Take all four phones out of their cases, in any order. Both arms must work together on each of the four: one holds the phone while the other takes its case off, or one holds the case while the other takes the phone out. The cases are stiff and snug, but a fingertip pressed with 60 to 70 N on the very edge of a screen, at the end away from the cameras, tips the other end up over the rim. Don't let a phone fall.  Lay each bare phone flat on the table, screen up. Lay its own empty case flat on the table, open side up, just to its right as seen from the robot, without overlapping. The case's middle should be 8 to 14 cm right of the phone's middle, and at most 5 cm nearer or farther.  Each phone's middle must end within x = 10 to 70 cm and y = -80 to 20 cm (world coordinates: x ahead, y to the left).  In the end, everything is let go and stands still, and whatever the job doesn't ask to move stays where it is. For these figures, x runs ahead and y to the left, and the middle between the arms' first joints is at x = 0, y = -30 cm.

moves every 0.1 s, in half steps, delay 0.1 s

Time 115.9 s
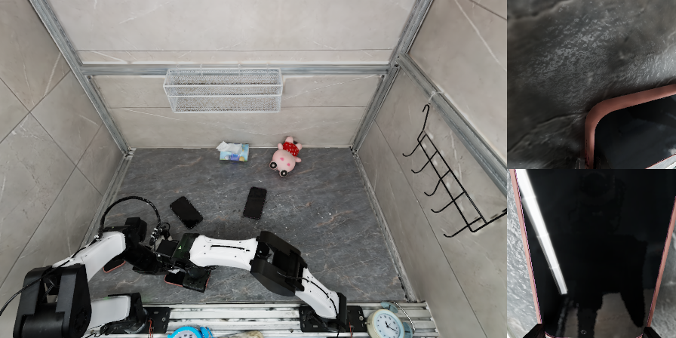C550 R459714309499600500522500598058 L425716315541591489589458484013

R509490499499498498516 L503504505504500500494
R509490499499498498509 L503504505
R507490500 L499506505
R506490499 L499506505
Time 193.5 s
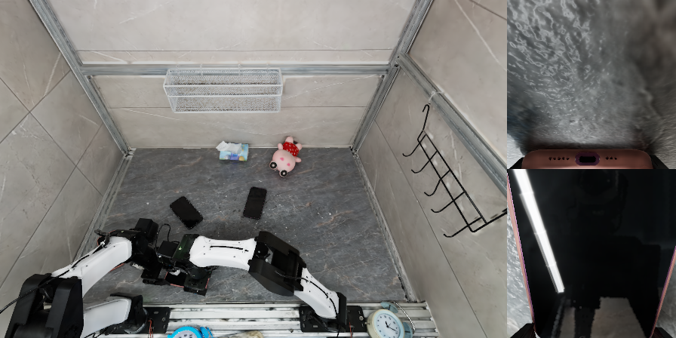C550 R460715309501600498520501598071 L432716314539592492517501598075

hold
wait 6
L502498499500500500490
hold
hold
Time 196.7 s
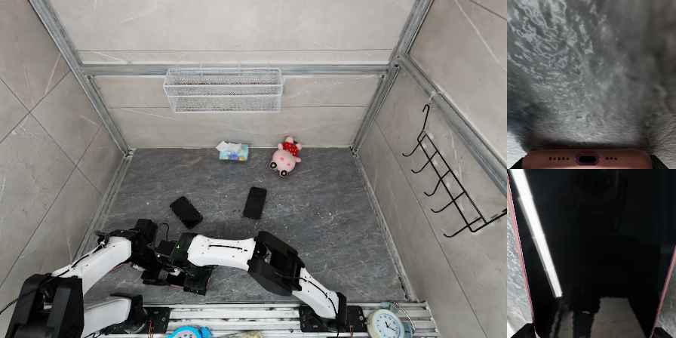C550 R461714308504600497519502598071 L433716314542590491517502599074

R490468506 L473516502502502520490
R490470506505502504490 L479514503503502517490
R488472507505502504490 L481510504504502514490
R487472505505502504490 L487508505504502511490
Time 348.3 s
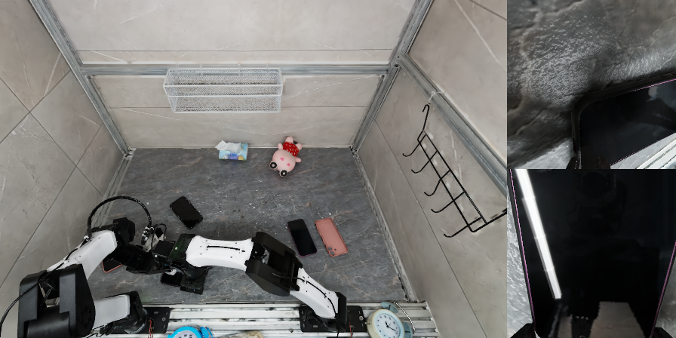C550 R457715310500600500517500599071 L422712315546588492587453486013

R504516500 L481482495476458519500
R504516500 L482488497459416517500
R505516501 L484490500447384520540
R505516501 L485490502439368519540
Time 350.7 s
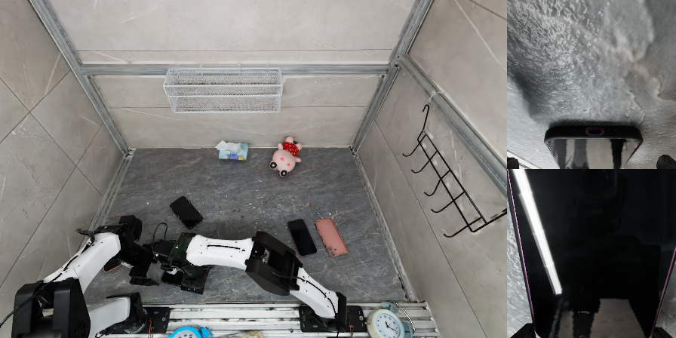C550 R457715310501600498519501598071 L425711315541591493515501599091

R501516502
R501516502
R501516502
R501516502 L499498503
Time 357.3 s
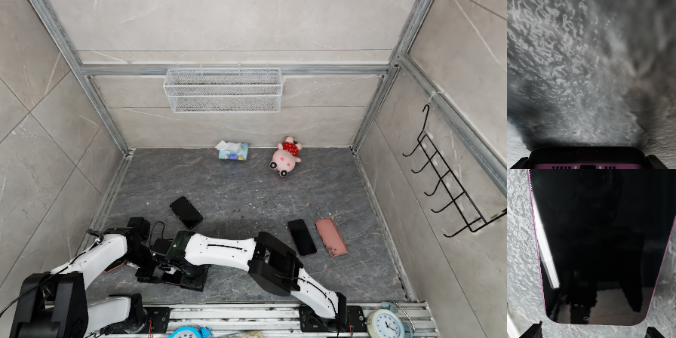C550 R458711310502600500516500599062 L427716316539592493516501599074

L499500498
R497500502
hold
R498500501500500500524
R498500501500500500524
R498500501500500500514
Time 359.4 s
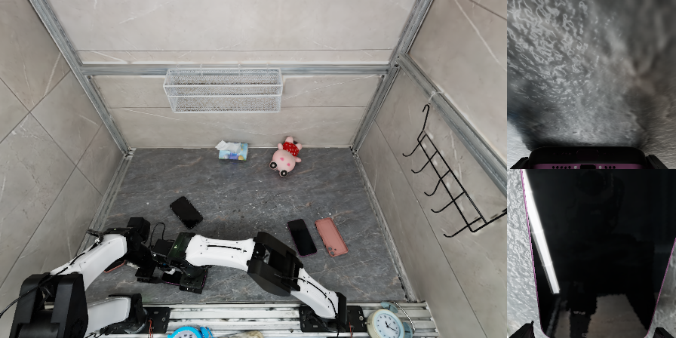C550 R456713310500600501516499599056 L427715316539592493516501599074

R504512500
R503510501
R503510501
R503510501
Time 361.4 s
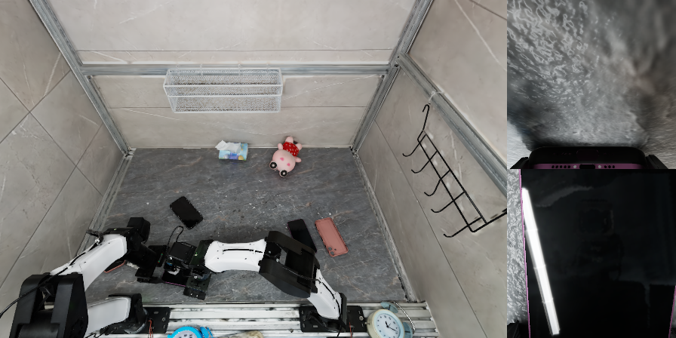C550 R454718310475597504518501598090 L427715316539592493516501599074

R449462511506500534500
R453462511506500534500
R455464510505500532500
R458464508506500529500
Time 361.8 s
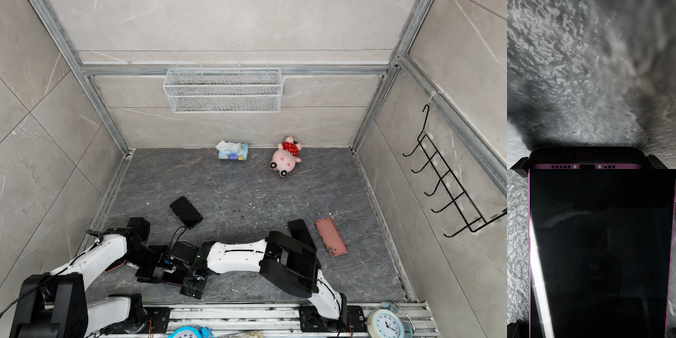C550 R450718311465594505518501598090 L427715316539592493516501599074

R460464507504500523500
R463468508504500519500
R467468508503500517500
R469468507503500517500
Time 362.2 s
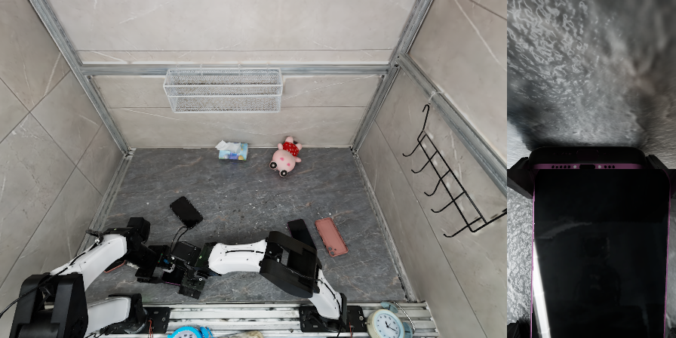C550 R448718311461592506518501598090 L427715316539592493516501599074

R472468507502500515500
R474470506504500514500
R475470508504500514500
R475470508504500514500
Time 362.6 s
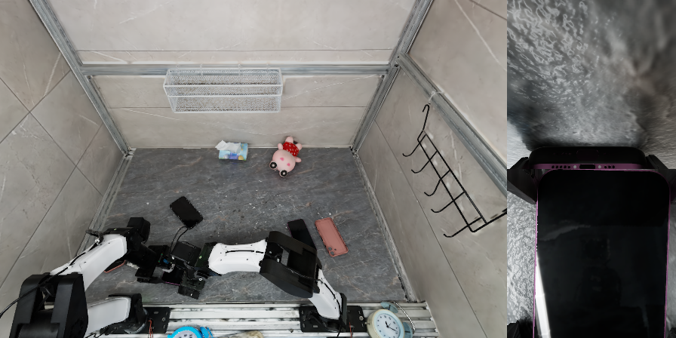C550 R447717311459591506517502598090 L427715316539592493516501599074

R476472507503500512500
R482474506503500510500
R486476504502500508500
R489478504501500506500
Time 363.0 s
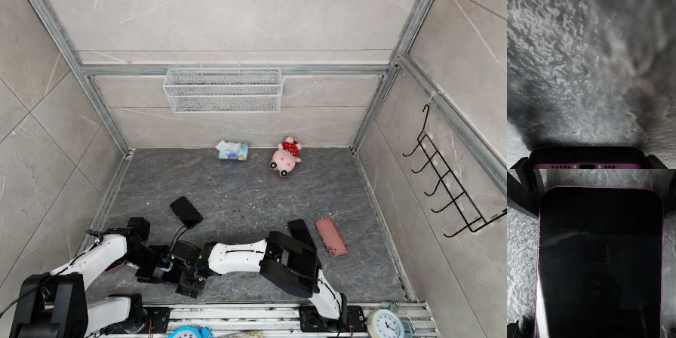C550 R445716312457590506517501598090 L427715316539592493516501599074

R490480503
R494484501
R498488501
R500492500
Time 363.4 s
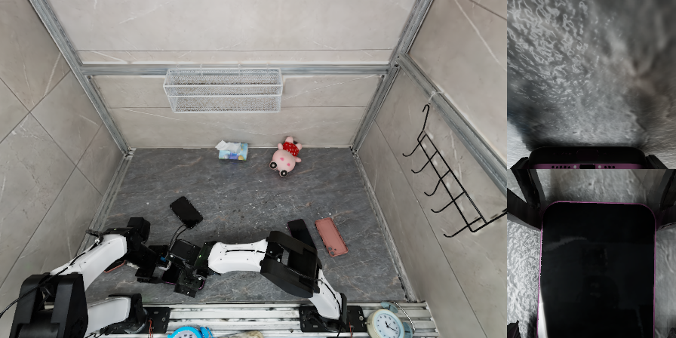C550 R444714312455589507517501598090 L427715316539592493516501599074

R500496500
hold
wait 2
R500508500500500500494
R499514503500500500494
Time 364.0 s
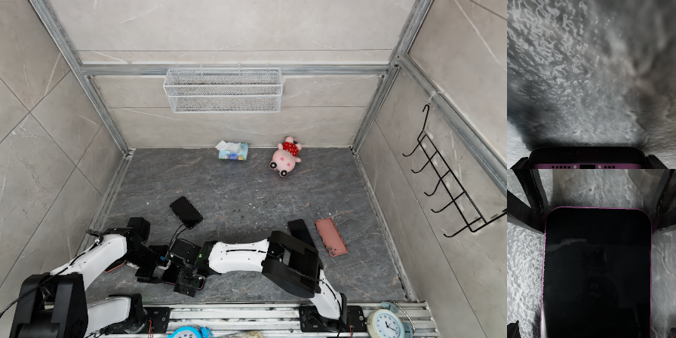C550 R444714312454589507517501598089 L427715316539592493516501599074

R499512503500500500491
R498514501501500497494
R502514499
R502514499
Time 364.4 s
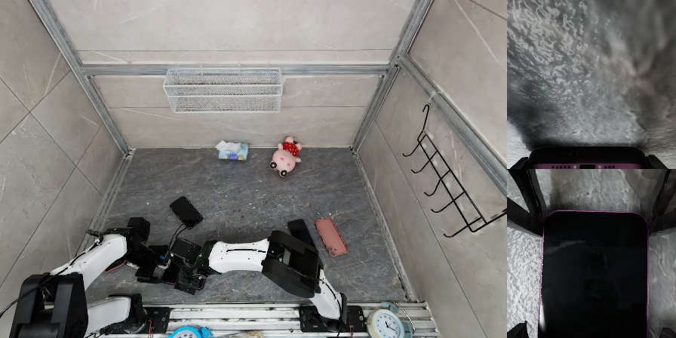C550 R443713313453588507518501598080 L427715316539592493516501599074

R503516498500500496494
R503516498500500496494
R503516498500500496488
R503516498500500496488
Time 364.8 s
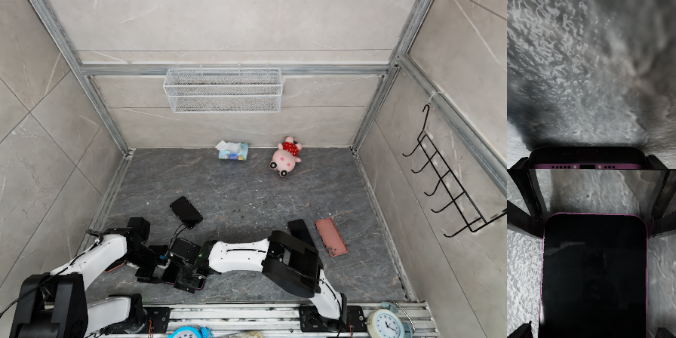C550 R443713313453588507518501598071 L427715316539592493516501599074

R503516498500500496489
R504516500500500496495
R504514500
R504512500
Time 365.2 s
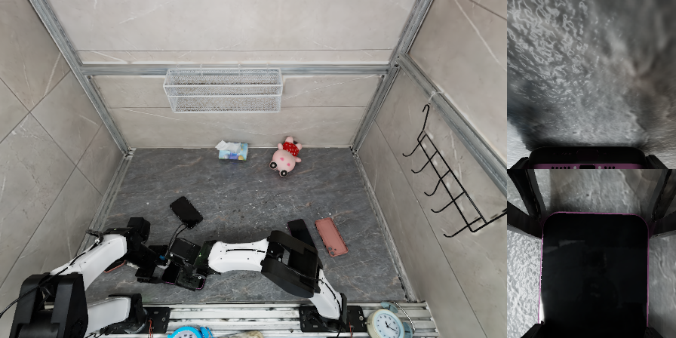C550 R443714313454588507518501598060 L427716316539592493516501599074

R504512500
R504510500
R506510499
R506510499
R506510499
R506510499
R505508497
R505508497
R506508499
R506508499
R506506499
R505506497
R506504499
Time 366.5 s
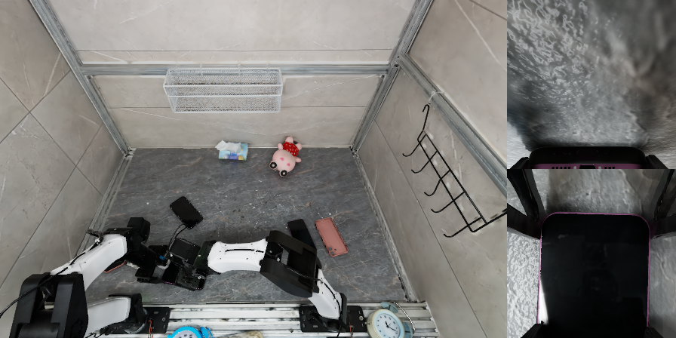C550 R443715313454589507518502598060 L427716316539592493516501599074

hold
hold
R508490498499500498523 L498500501498500501519
R514482496498500497523 L498500501498500501519
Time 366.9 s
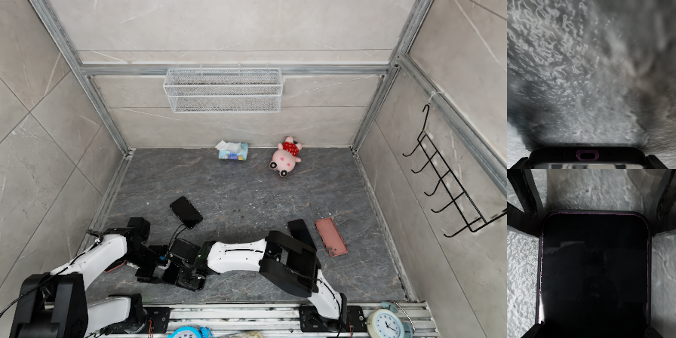C550 R443715313454589506517502598069 L427716316538592493516501599078

R529482494498500485514 L492482502500500500513
R535472493497500479500 L488462503
R535464493498500473500 L486452504503510494460
R532458495496500470500 L482450506507518491460
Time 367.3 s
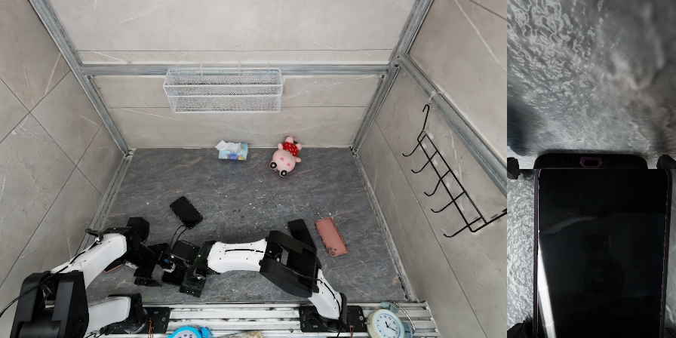C550 R450716311467594504518503598082 L425714316537593493516501599073

R533466497496500465500 L485460502510532489460
R538484494494500457500 L488472495512542488461
R540494493494500455500 L491476496515548486471
R539496491493500456500 L493478500517552485490
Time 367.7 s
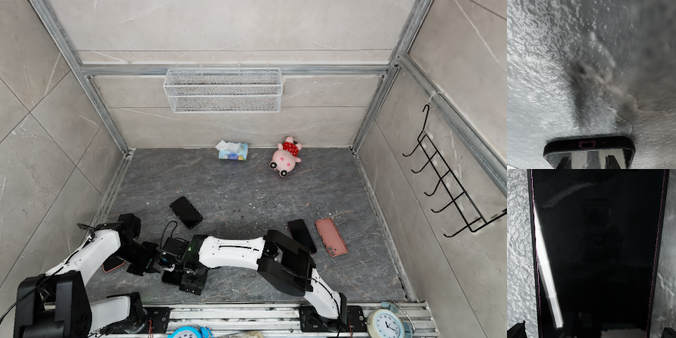C550 R453714311483598501519502598082 L421712316537592492529496596019

R532494491494498466489 L497478502521552485500
R524490490496498477489 L502480503523554484500
R516484491499498487494 L506482503523554484500
R509482495500498493500 L511482503522552482500
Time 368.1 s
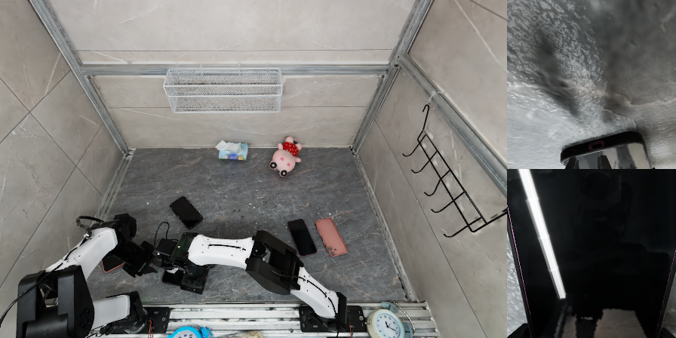C550 R457717311498600498519502598074 L419712316538592490554486583014

R509482495 L514482504524552481500
R507482496 L514482504523550480500
R504482495 L514484504525550479500
R501484497 L515484503525550479500
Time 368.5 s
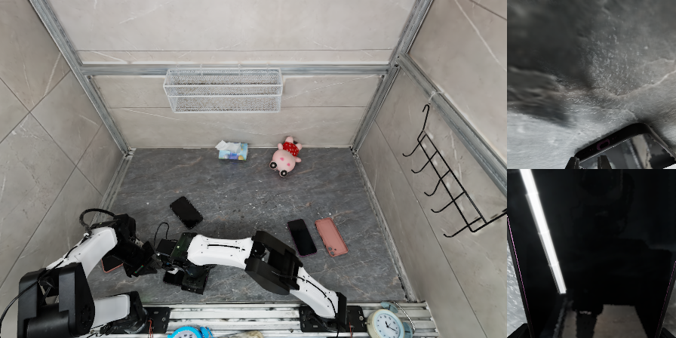C550 R458716310502600498519502598074 L419712315540591489572476565014

R495486499 L515484503526550480500
R491490501 L517486502526550480500
R491492501 L517488502526548480500
R491494501 L516488500525548479500
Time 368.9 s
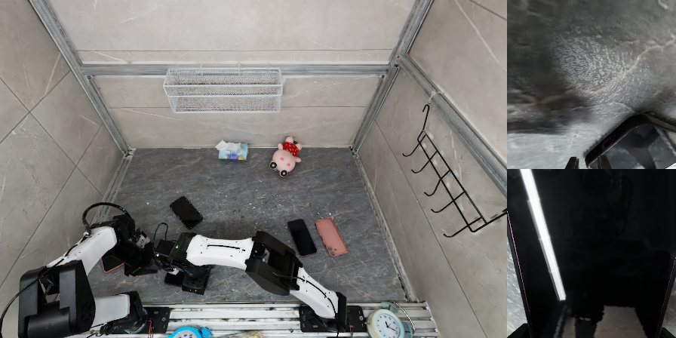C550 R459715310503600498519501598074 L419712315542590489584466543014

R491494501 L516490500525548479500
R491494501 L518492499525548479500
R491494501 L518494499526548478500
R491494501 L518498499527548479500
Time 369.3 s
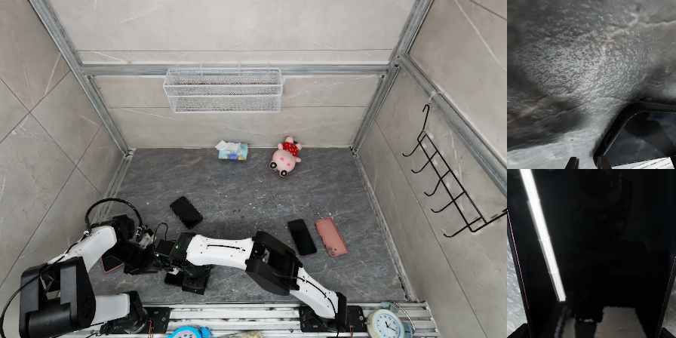C550 R459715310503600498519501598074 L419713315543589488589459521014

R492494502 L518502499527546479500
R494494501 L517506502527544479500
R496496500 L516502504524536481500
R497496502 L514496508518522483500
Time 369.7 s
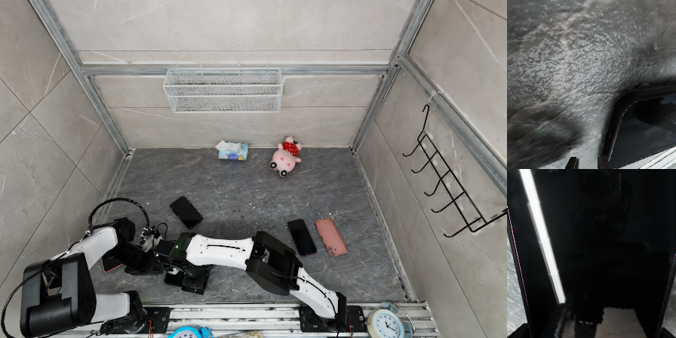C550 R458715310503600498519501598074 L420715314545588486588453494014

R498496501 L512490509513512486500
R498496501 L512488509509504488500
R498496501 L513488506506500487500
L513488506505498488500
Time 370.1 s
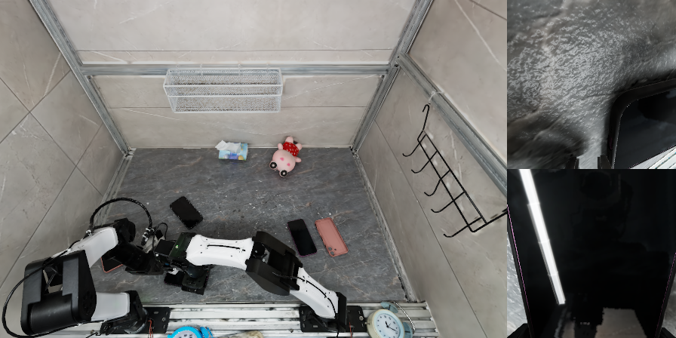C550 R458715310502600498519501598074 L420716314546588487587452487014

L512490505504498491500
L509492504503500494500
L505494501
L503494501
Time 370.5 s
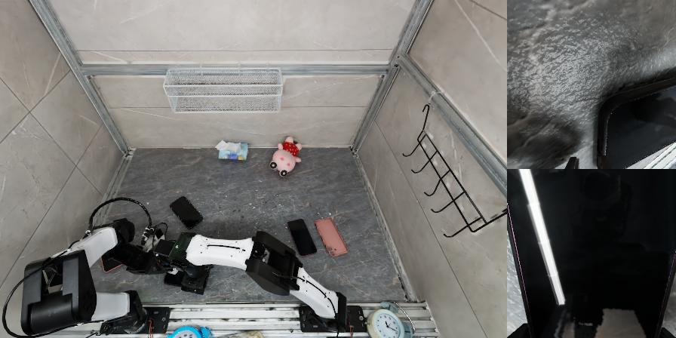C550 R458715310502600498518501598074 L421715315550586489585449487014

L500496500
hold
hold
hold
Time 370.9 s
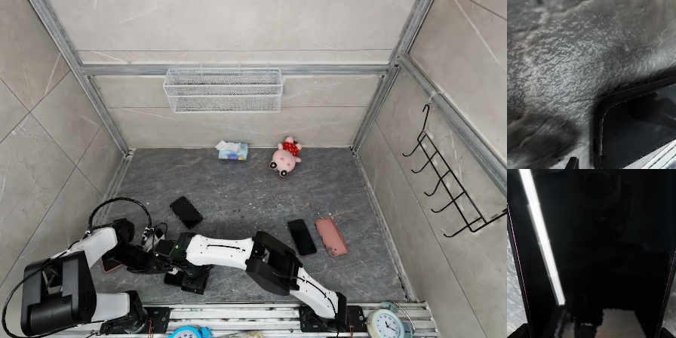C550 R458715310502600499518501598074 L422714315550586489585448486014

hold
hold
hold
hold
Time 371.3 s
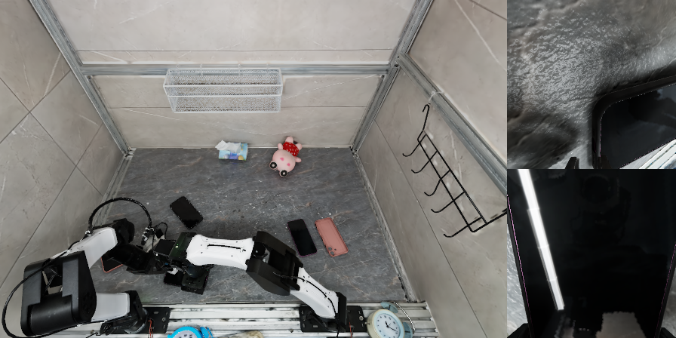C550 R458715310502600499518501598074 L422714315551586489585448487014

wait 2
R500508500
R500514500
R501520502
R503520501
R504520500
R506516499
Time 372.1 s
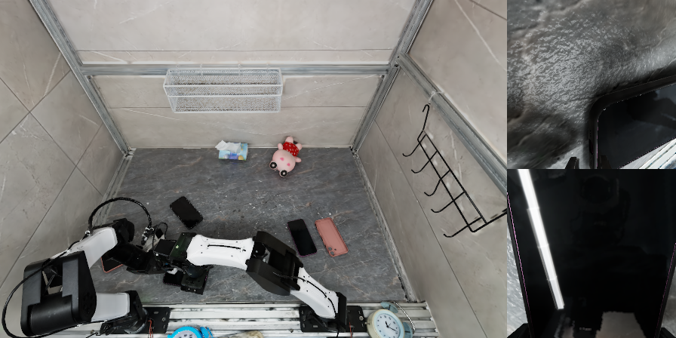C550 R457715310500600499518501598074 L422714315550586489585448486014

R506514499
R506514499
R506514499
R506512499
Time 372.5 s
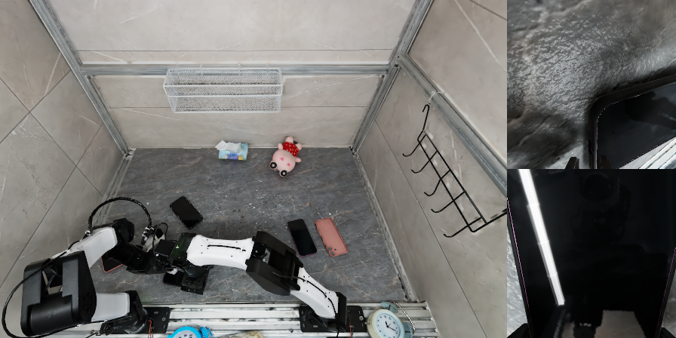C550 R457715310500600499518501598074 L422714315550586489585448486014

R506510499
R506508499
R504508500
R504508500
R506506499
R504506500
R504506500
R504506500
R502506499
R502506499
R502506499
R502506499
R502506499
R502506499
R500506500
R500506500
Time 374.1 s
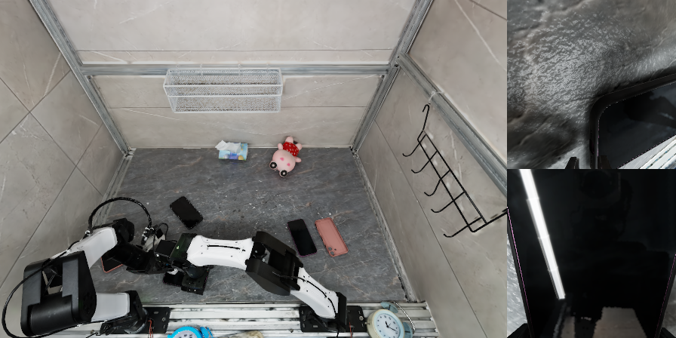C550 R457716310500600499518501598074 L422714315550586489585449486014

hold
hold
hold
R500500500500500500508
R500500500500500500508
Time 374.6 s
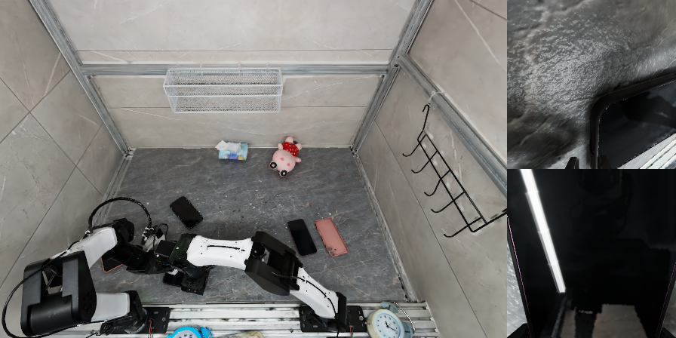C550 R457717310501600499518501598076 L422714315550586489585449486014

R500500500500500500505
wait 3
R500488500
R500476500
R500476500
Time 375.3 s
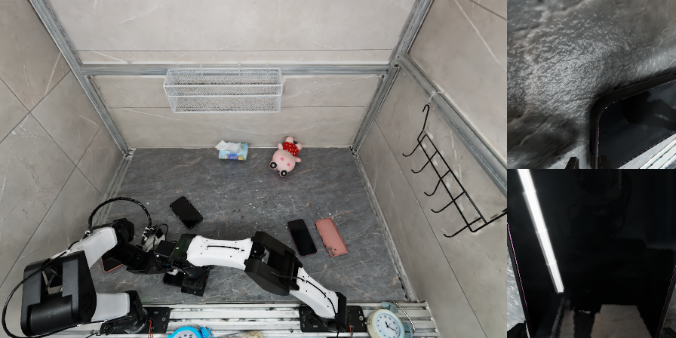C550 R458717310501600499518501598081 L422714315550586489585449486014

R497478502
R497482502
R497484502
R494484501
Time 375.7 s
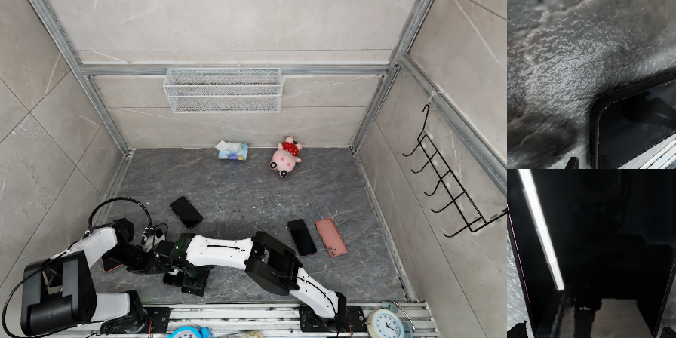C550 R458716310502600498518501598081 L422714315550586489585449486014

R495484503
R494484501
R496486500
R498490501
R498490501
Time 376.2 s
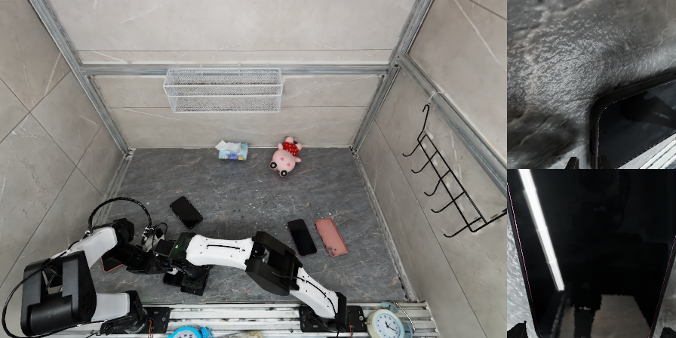C550 R458715310502600498518501598081 L422714315550586489585449486014

R498492501
R498492501
R497492502
R498492501
R498492501
R498492501
R498494501
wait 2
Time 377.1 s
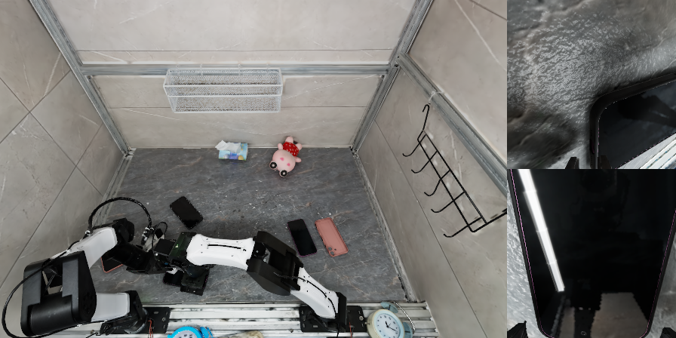C550 R458714310501600499518501598081 L422714315550586489585449486014

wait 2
R504502500500500500491 L509502499500498500500
R509502499500498500491 L513504499499496498500
R511502498500498500494 L517504497499494498500
R512504497 L519510496
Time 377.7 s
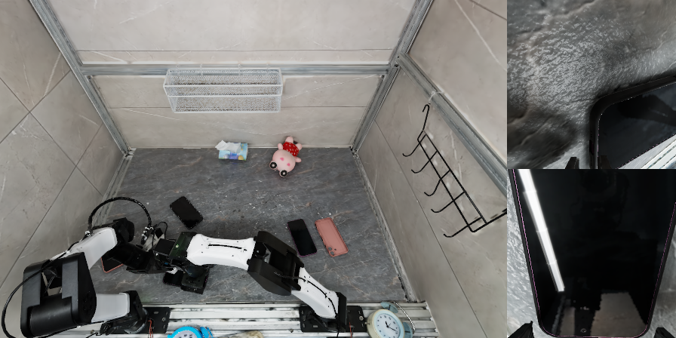C550 R458713310501600499518501598073 L422714315550586490585449488014

R508508498 L519514493
R506510499 L518518492
R506510499 L518520492
R506510499 L517516493
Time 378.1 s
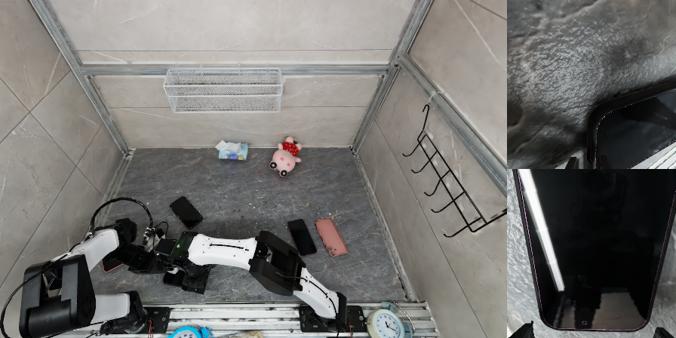C550 R459713310501600499518501598072 L423715315549587491586450488014

R504510500 L515512494
R502504499 L513508495
L512506493
L514506492497500495500
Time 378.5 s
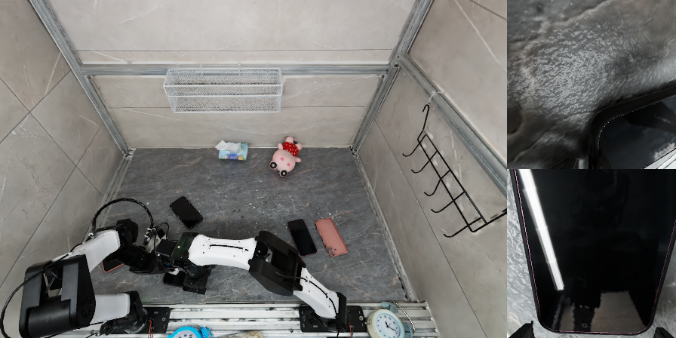C550 R459714309501600499517501598072 L423716316549587491586451489014

L514506492497500495500
L511506491
L507504496
L505502497
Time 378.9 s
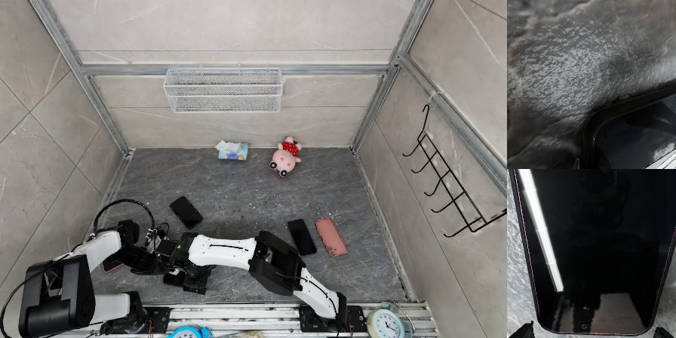C550 R459714309501600499517501598072 L424717315550586491586449489014

L502502496
L502502496
L502502496
L502502496
